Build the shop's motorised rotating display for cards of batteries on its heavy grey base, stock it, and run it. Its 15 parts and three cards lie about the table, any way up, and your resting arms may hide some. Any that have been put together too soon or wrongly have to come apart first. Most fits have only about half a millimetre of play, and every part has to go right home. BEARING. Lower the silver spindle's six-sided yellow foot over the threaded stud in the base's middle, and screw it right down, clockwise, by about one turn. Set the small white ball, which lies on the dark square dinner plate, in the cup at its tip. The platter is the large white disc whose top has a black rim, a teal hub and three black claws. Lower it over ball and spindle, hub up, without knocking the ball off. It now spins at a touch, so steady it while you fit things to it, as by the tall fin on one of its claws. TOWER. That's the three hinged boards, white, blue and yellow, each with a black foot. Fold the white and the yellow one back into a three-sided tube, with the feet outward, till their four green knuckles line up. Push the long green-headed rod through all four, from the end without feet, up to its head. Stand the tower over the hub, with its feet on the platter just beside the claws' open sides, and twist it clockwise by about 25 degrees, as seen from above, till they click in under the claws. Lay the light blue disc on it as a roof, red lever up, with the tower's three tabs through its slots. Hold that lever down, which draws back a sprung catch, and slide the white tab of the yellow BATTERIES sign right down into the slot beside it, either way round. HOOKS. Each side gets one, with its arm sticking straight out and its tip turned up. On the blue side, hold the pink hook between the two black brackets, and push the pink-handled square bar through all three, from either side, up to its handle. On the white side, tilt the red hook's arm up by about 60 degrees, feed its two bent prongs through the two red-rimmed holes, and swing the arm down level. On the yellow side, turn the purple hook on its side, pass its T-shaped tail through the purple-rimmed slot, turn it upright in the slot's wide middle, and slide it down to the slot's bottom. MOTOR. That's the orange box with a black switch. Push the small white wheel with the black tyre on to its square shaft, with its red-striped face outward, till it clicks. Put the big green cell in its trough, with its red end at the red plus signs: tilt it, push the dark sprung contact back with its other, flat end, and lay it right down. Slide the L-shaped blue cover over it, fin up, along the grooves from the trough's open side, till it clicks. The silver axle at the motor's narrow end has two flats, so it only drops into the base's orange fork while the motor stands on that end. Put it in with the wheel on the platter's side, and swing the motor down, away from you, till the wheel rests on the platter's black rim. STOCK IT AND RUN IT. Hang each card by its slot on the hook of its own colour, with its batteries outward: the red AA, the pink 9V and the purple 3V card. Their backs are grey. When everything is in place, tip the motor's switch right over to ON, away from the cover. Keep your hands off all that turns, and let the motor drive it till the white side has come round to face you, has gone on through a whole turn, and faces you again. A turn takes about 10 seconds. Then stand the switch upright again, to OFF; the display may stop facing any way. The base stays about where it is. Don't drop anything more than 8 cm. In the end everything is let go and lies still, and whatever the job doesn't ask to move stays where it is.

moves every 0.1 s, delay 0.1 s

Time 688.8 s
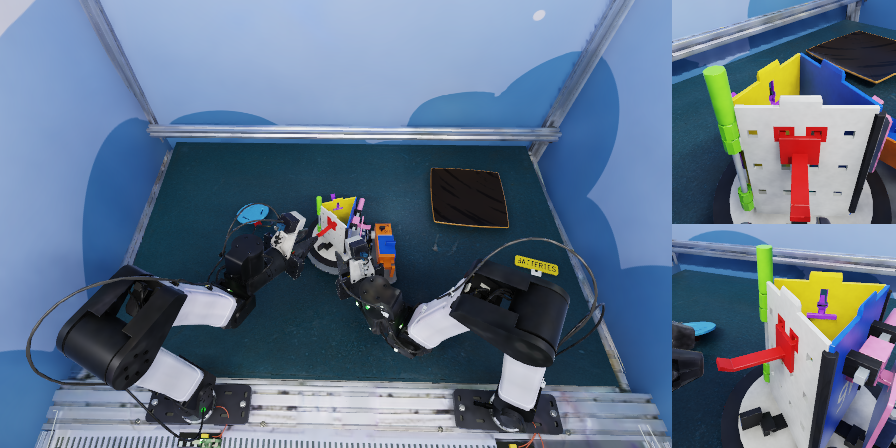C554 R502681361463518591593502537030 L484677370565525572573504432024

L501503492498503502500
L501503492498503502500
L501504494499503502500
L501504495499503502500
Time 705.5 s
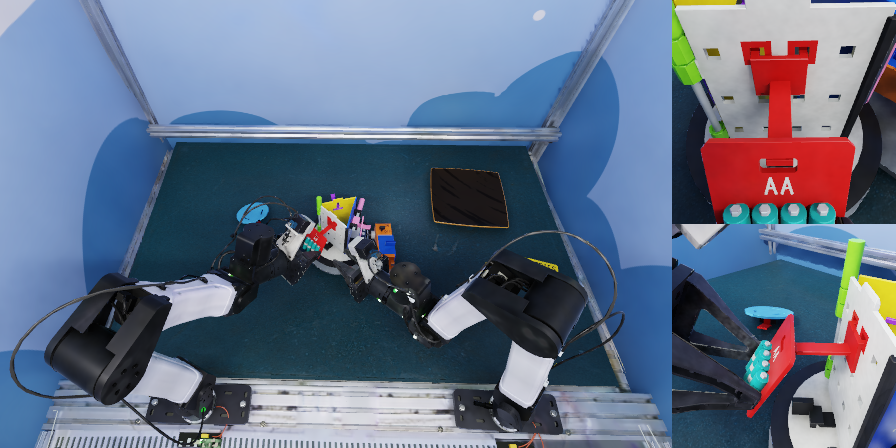C554 R500682358429518568570501572030 L484687368561551560569502428042

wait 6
L500502501
L501502501
L501503503501499499490
L500502504503499497490
L500502505504499496490
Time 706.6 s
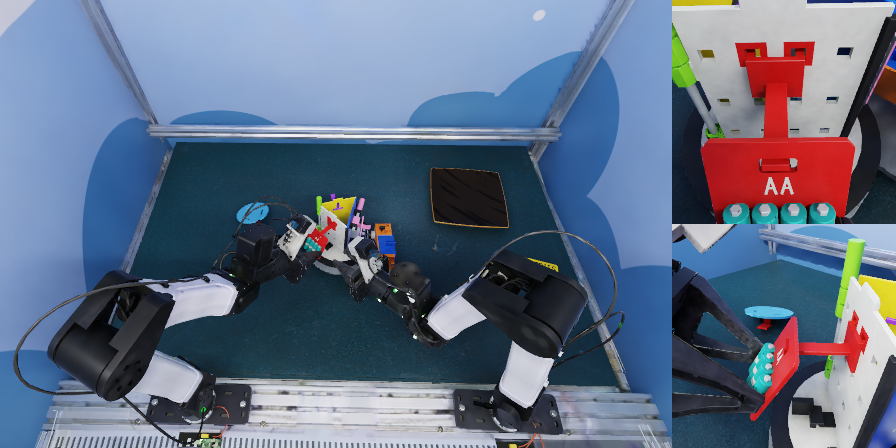C554 R500682358429518568570501572030 L485687368562550560569502428042

L499502503505499495490
L499503501506499494490
L499503501507499493490
L501501501506500494490
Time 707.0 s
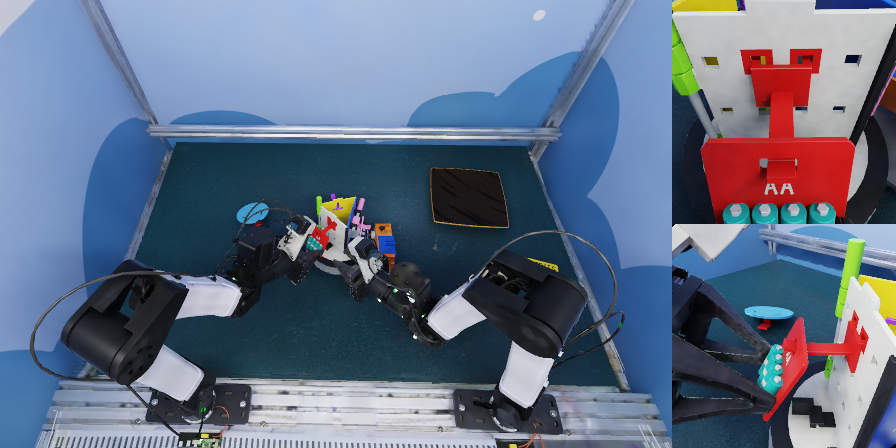C554 R500682358429518568570501572030 L486688369564545563570502428042

L502500501506501495490
L502500501504501496490
L502501501502500497490
L502501501
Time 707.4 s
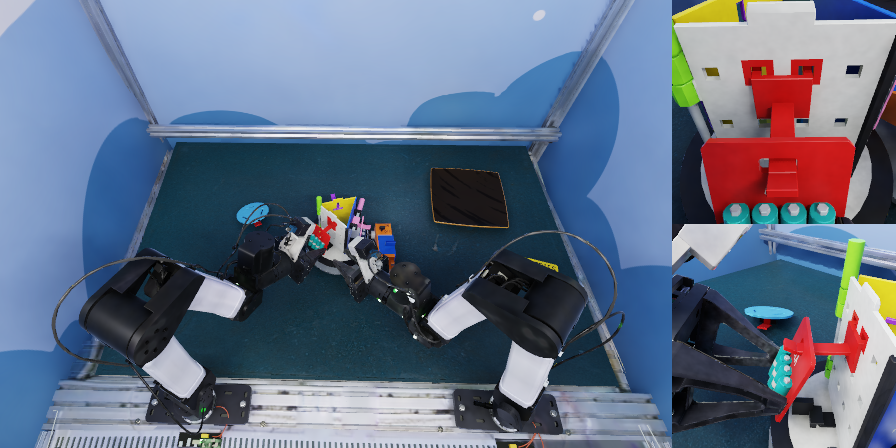C554 R500682358429518568570501572030 L487688371566538565570502428042

L503501501
L504501502
L504501504
L503500506
